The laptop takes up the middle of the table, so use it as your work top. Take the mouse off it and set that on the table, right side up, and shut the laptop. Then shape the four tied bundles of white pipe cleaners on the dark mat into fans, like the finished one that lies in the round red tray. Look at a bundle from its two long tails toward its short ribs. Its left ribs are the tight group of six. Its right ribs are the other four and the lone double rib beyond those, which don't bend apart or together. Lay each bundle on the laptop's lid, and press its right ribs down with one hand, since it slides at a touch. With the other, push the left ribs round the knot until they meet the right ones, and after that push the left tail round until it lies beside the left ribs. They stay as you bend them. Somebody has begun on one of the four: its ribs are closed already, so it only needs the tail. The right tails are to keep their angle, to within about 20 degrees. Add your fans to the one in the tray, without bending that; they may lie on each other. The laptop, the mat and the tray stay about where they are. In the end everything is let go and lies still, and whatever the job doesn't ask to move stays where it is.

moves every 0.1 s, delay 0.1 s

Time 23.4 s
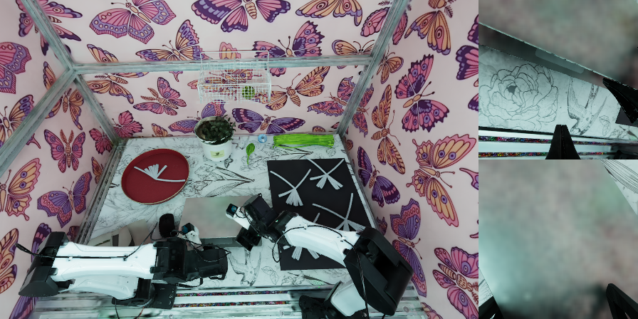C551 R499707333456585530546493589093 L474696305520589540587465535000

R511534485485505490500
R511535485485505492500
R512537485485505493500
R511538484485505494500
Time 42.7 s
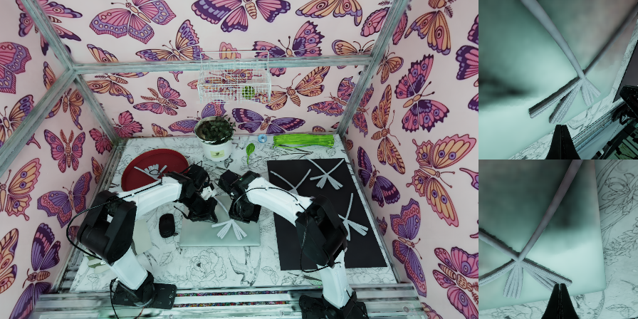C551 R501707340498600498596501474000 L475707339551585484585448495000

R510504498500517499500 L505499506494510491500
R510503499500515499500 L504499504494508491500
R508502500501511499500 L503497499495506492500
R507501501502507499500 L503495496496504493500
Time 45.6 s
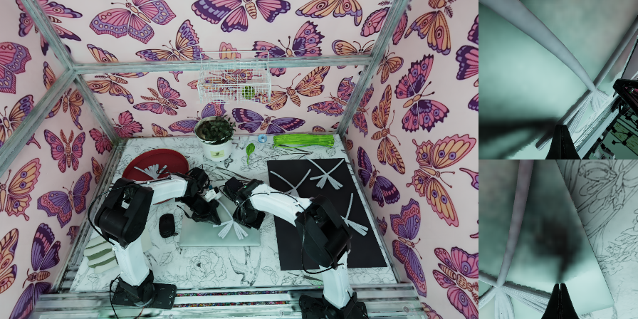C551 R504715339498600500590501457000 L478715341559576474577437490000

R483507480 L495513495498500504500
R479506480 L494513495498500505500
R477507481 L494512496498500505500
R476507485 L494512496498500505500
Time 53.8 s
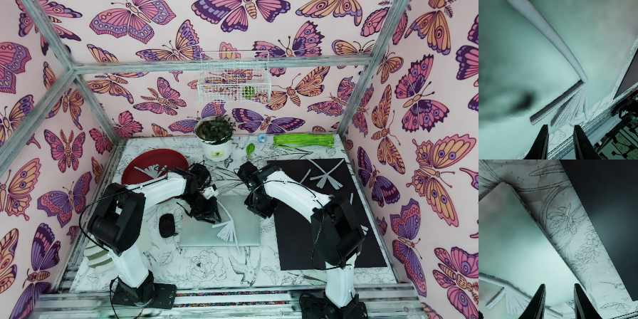C551 R517704347499600500586501448027 L476709340549584478586449496026

R534500530502502497500 L510477515508483510500
R534504529501502497500 L511477517509483510500
R533506530500501496500 L512476518510483510500
R533511529499501496500 L513476518511483510500
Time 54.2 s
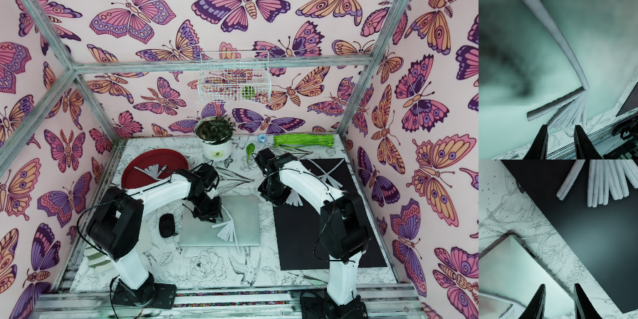C551 R528700358498600505582504443027 L478709341537592486593463506026

R533515528498501495500 L512476518511482510500
R534515528498502496500 L511478518510482510500
R534514529498502496500 L510481517509482511500
R534515529498502496500 L509486516508482512500
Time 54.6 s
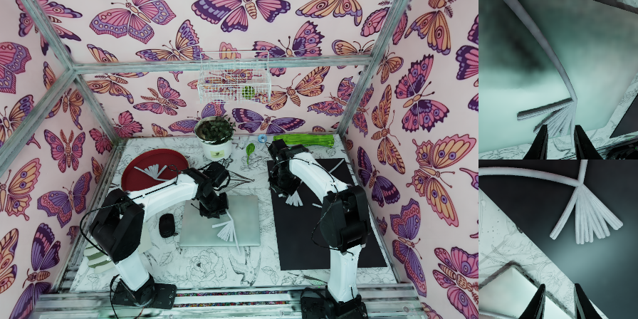C551 R538701368499600506580504440027 L482705345527596500595474517026

R534516528498502496500 L507492513507482513500
R534517527498502496500 L506494512506482513500
R532518525498502496500 L505492511507483512500
R523516518498501496500 L503490509506487509500
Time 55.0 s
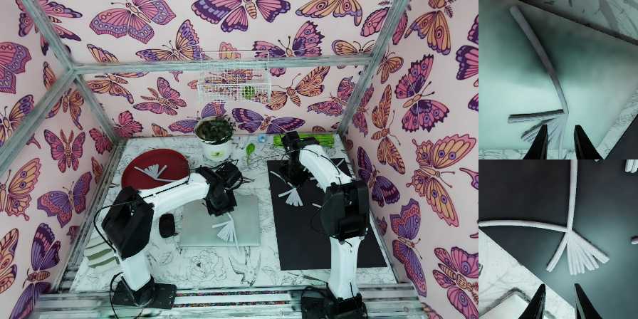C551 R549702379501600507577504436027 L485706349513599508594485529026

R519516515497501497500 L501490507505488507500
R516516512497501497500 L501490506505490507500
R515517512497501498500 L502491506504491506500
R514518510497501497500 L503491505504493505500
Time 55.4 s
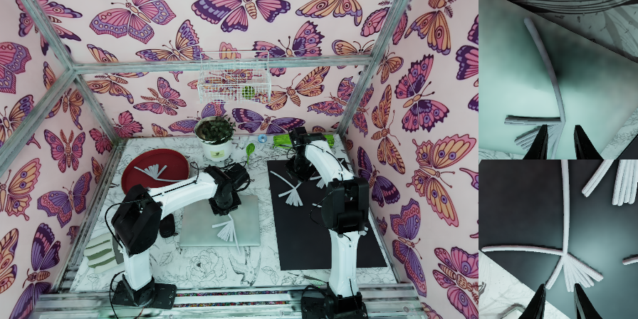C551 R555702384502600508576504435027 L485707350503599513592493539026

R513517508497501497500 L502490503504494504500
R511517507497501497500 L501489503504494504500
R509516506497501498500 L503489503504493504500
R509517506497501498500 L503489503504493505500
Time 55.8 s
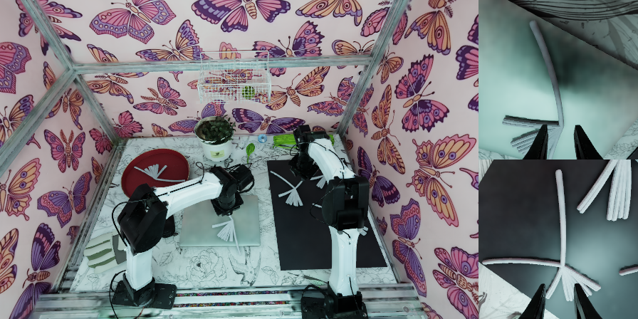C551 R559703387503600508574504433027 L486707351497599515590496544026

R509517506497501498500 L502490503504493505500
R508517506497501498500 L501490502503493505500
R506517504497501498500 L500490502503495504500
R505516502497501498500 L500489501502497502500
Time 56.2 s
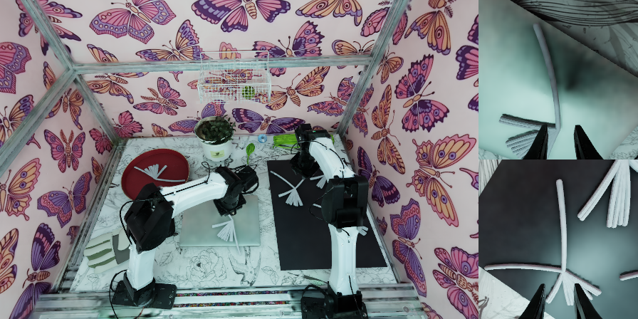C551 R560703389503600509574504433027 L486707352491598517587500549026

R503516500497500498500 L500489500
R503516500497500498500 L501489500
R503516500497500498500 L502489500
R503516500497500498500 L502490501
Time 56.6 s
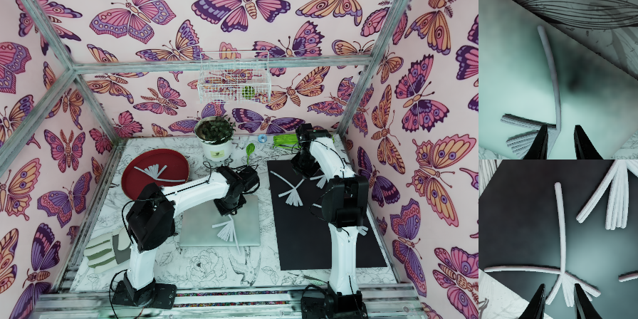C551 R561703389503600508574503433027 L486707352489598517586501551026

R502514500497500498500 L501493500
R501509500 L500495500
R501503501 L500496500
R501499502 L501497500
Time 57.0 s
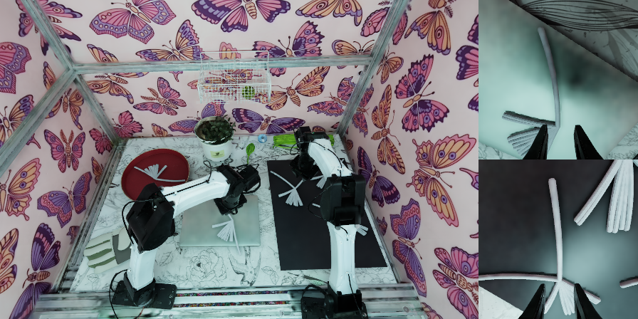C551 R562708389505600505574500433027 L486706352488598518586501551026

R500498502 L501497501
R499498501 L501497501
L501497501
L501497501
L501497501
L501497501
L501497501
L501498501
L500498500
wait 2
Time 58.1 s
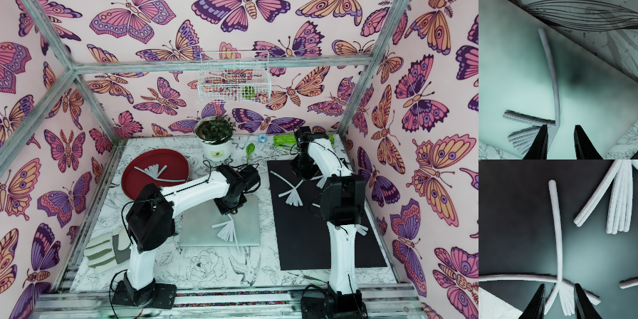C551 R562708389505600505574500432027 L486705352489598518586501551026

hold
hold
L500502500
R500513500 L497516497500497501500
R499526499 L495530494500495501500
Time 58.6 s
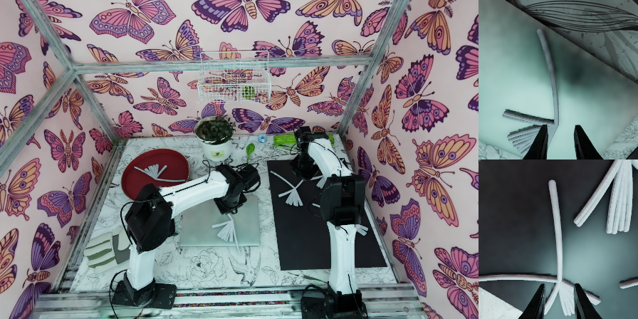C551 R562708389505600505574500432027 L487705352489598519586500551026

R499534498 L495538494499496501500
R499535499 L497537496499497501500
R499525504 L502528501
R499520505 L502525501
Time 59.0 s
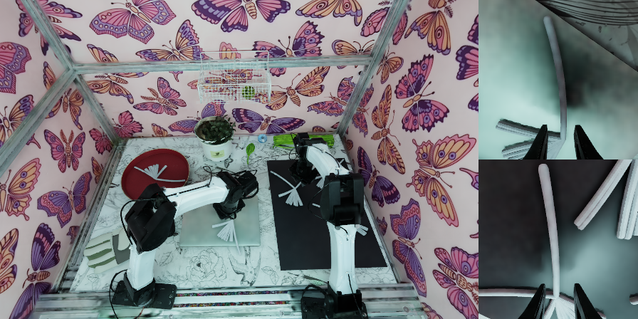C551 R562716388505600504574499432027 L485712351489598519585500553026

R500515503501500500495 L500522499499499502495
R500514500500500500495 L497520497498499503495
R500514497499500500493 L496519496497499504493
R500513495498500500493 L495518495497499504493
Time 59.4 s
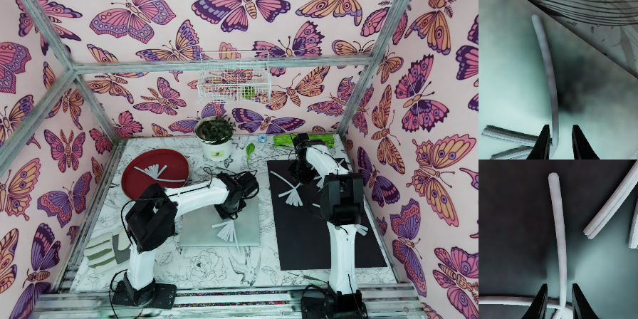C551 R562717390505600507574501432022 L487713352491597521585496553021

R501511496498500500493 L494518495497499504493
R500510497498500500493 L494518495497499504493
R500509496498500500494 L495516495497499504494
R500508497498500500495 L496511496498499503495
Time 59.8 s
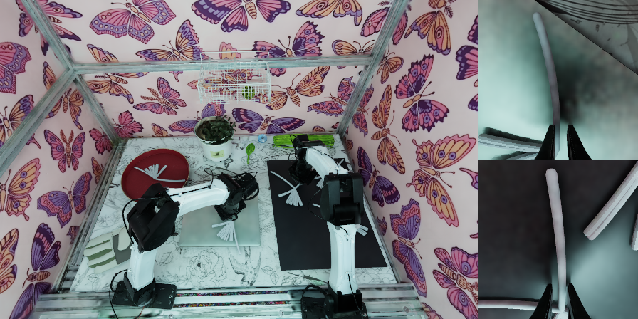C551 R562718390505600507574501432012 L486715352490597520584497554011

R500507497498500500495 L497511497497499502495
R500504499499500500495 L498511497497500501495
R499503500500500500495 L499511498
R499503500 L500510498
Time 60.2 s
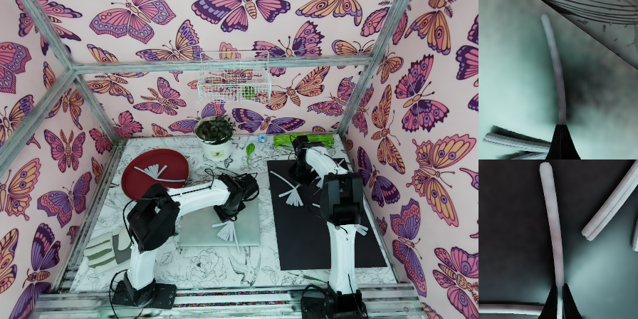C551 R562719389505600506574500432004 L485715351488597520584500554000

R500503500 L500511498
R500503500 L500510498
R500490499500500500506 L500498498
R500478499 L500485498
R500461499 L500468499
R500444500 L501452499
R499451500 L501457499
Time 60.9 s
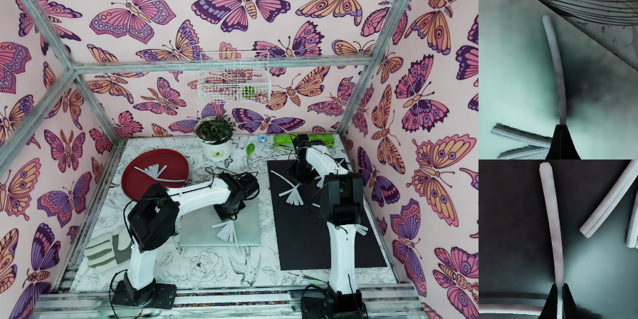C551 R562715390505600506574500432004 L485712351486597519584501554000

R500466494 L499469497
R500482489497500500500 L496480495
R500485491 L498482496
R499484495 L500482498500500497500
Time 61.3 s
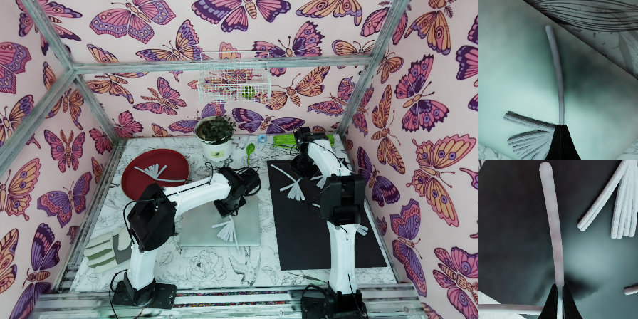C551 R562709390505600506574500432004 L485707351485597517584504554000

R499484497 L502483500501500496500
R499484499 L503485502502500496500
R499486500 L503491502501500497500
R499488501 L502498501
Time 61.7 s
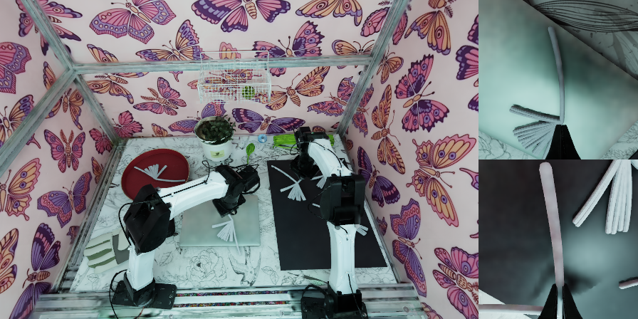C551 R562708389505600504574499432004 L485703350487598518584501554000

R499490501 L500503500
R499490502 L500503500
R499492502 L500503500
R499495502 L500503500
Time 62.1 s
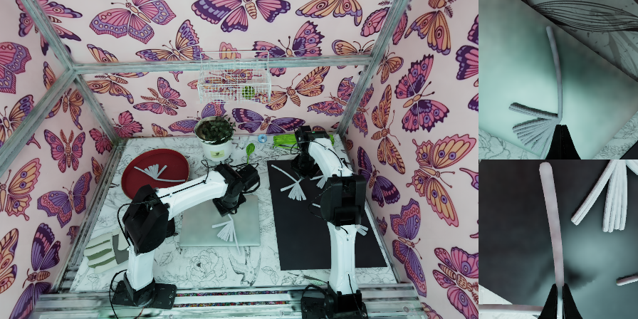C551 R562706389505600505574500432004 L486702350488598518584500554000

L500503500
R499502501 L499503500
R499502500 L500503500
R499503500 L500503500
R499503500 L500503500
R499502500 L500503500
R499503499 L499503500
R500502499 L500503500
R500502499 L499503500
R500503499 L499503500
R500503499 L499505500500500501525
R500502499 L499507500500500501525
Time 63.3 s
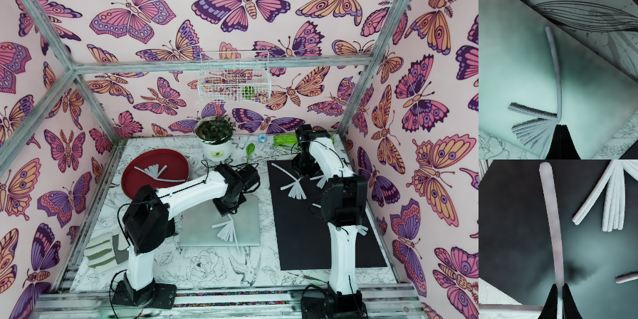C551 R562705389505600506574501432004 L486702351489598518584500554004

R500502499 L498510500500500501518
R500502499 L497512500
R500502499 L498512500
R500502499 L499511501
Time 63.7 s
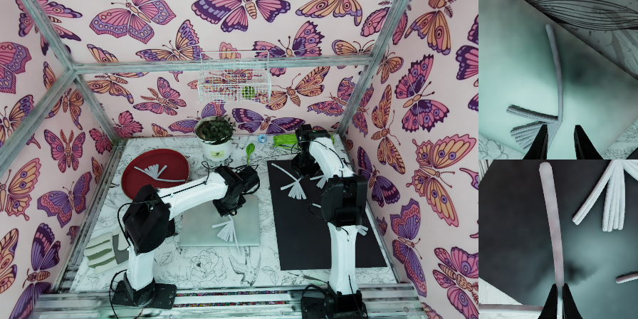C551 R562705389505600506574501432004 L486705350489598518584500554026

R500502499 L499509502
R500502499 L499508502
R500502499 L498516501
R500502499 L498525501
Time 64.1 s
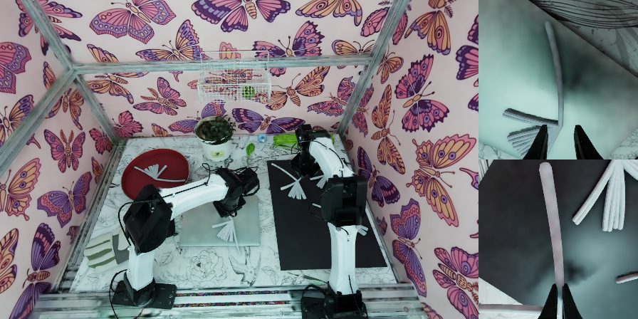C551 R562705389505600506574501432004 L486707350489598518584500554026

R500502499 L498531501
R500502499 L500532503
L502523505
L502515505
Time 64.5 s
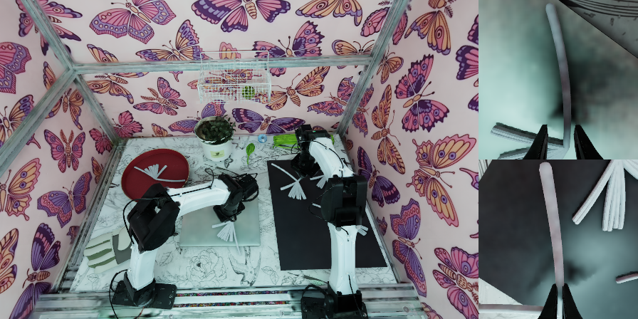C551 R562705389505600506574501433004 L485716349487598517584502554026

L501509504501499500495
L501509504501499500495
L500509503501499500493
L499509502500499501493
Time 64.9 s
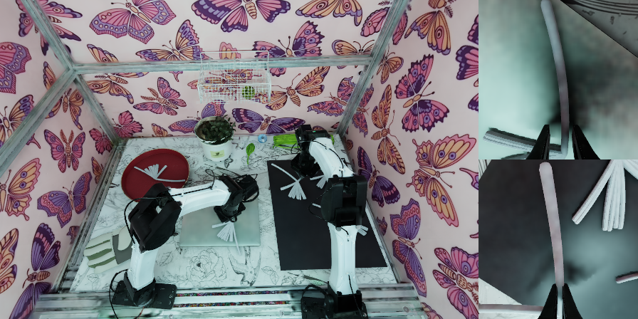C551 R562705389505600506574500433004 L485717350488598517584501554021

L499509502500499501493
L499509502500500501493
L499509502500499500494
L499509502500499500495
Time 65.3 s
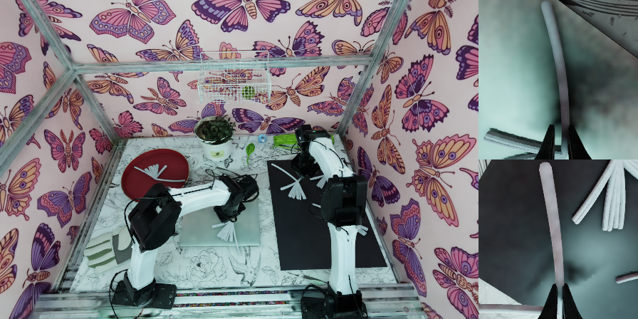C551 R562705389505600506574500433004 L485717350487598518584501554011

L500509501500499500495
L500509501500499500495
L500509501500500500495
L500509501
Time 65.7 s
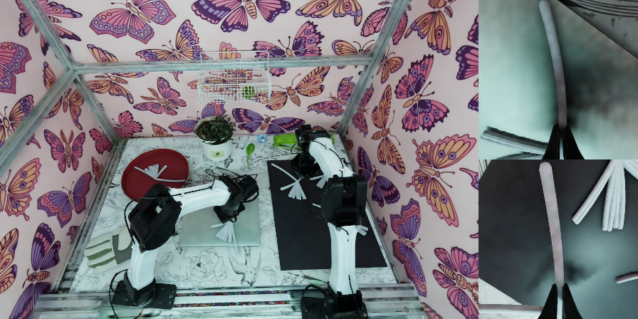C551 R562705389505600506574500433004 L485717350487598518584501554004

L500509501
L500496501500499500506
L500484501
L500467501
L501450502
L500455501
L496467497
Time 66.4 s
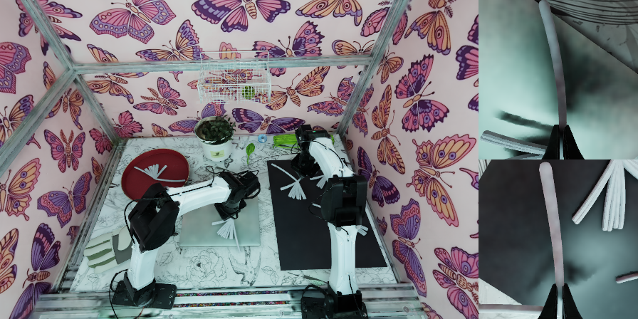C551 R562705389505600506574500433004 L487711352488598519584500554004

L492478494
L494480495
L496480497
L497480498
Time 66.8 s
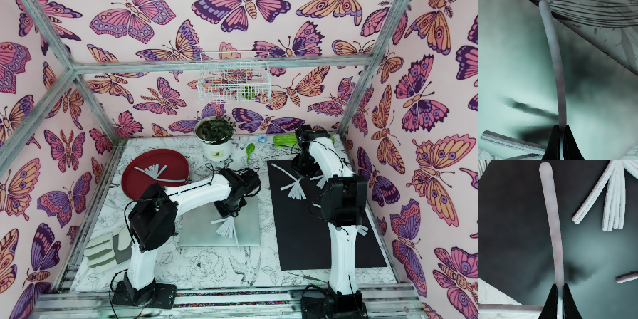C551 R562705389505600506574500433004 L486709351486598517584503554004

L499481500
L501484501502500498500
L501491502
hold
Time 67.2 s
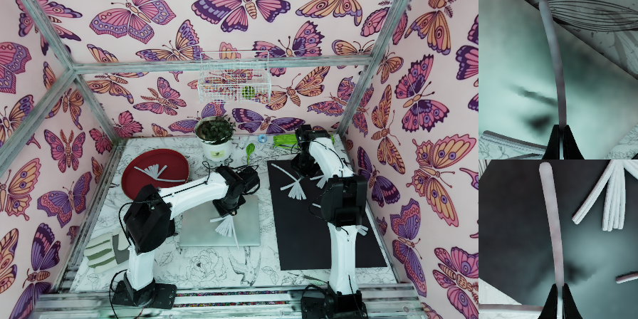C551 R562705389505600506574500433004 L485704351487598518584501554004

L499502500
L500503500
L500503501
L500503500
L500502500
L500502501
L500502500
L500502500
L500502501
R491500495 L488502508
R482501490500501500500 L476503515500502500500
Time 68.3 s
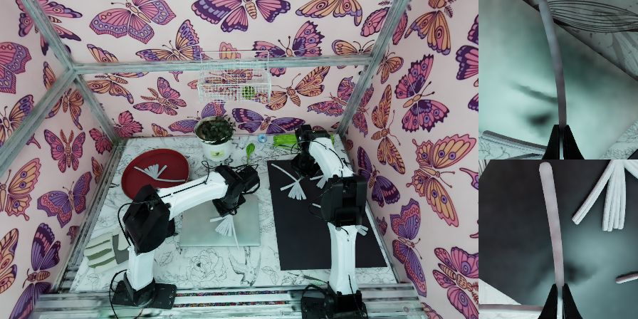C551 R562705389505600506574500433004 L485703351487598518584501554004

R475499487500502500500 L465503521
R472491490503503501500 L462499522500504500500
R473483493507504501500 L466494523501506498500
R475479493508505501500 L468494521502507498500
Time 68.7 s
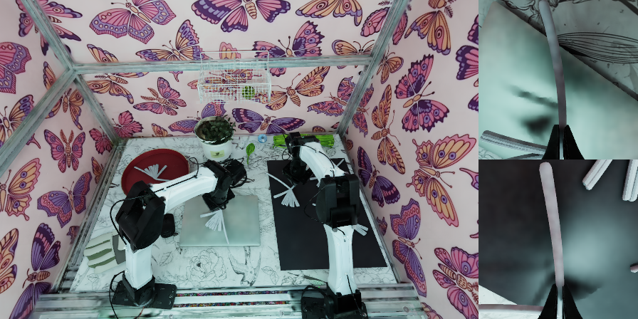C551 R554711382506600499575495434004 L474706357485598517583503556004

R475477494508505501500 L468496520501507498500
R474477496509505501500 L468497520501507499500
R474479494508505501500 L469497521501508499500
R475481492507505501500 L468497521501508498500
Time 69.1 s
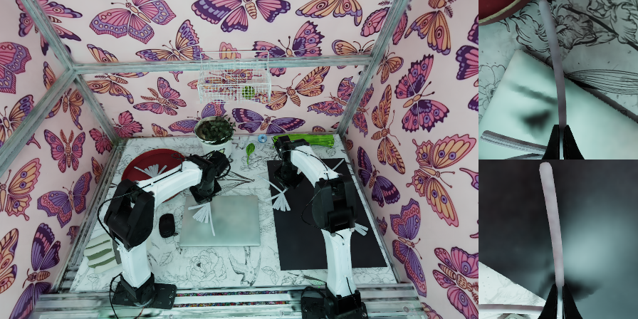C551 R545711378506600500573496432004 L462705364486597518584503554004

R476480493507505501500 L468497521501508498500
R476480493507506501500 L468496521501508498500
R476480493507506501500 L469497521501508498500
R475481492507505501500 L470497521501508498500
